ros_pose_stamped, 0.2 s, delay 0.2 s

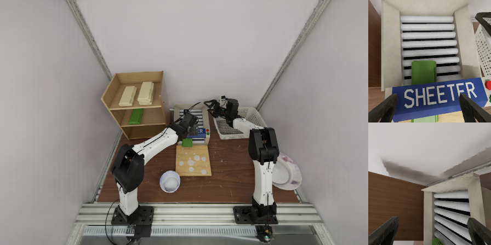R 616 -121 181, 65 73 -21, 15 -40 -91, 90. L 440 24 161, 69 -13 -71, -10 -99 8, 89. Camera -42 39 795, 64 1 -77, 0 -100 -1
right_pose: {position: {x: 0.6160, y: -0.1206, z: 0.1806}, orientation: {x: -0.767, y: 0.131, z: -0.332, w: 0.533}}
right_gripper: {position: 0.0896}
left_pose: {position: {x: 0.4405, y: 0.0241, z: 0.1613}, orientation: {x: 0.925, y: -0.033, z: 0.373, w: 0.055}}
left_gripper: {position: 0.0895}

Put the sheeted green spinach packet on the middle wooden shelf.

right_pose: {position: {x: 0.6096, y: -0.1197, z: 0.1816}, orientation: {x: -0.771, y: 0.143, z: -0.310, w: 0.537}}
right_gripper: {position: 0.0902}
left_pose: {position: {x: 0.3782, y: 0.0287, z: 0.1594}, orientation: {x: 0.908, y: 0.005, z: 0.420, w: 0.017}}
left_gripper: {position: 0.0902}
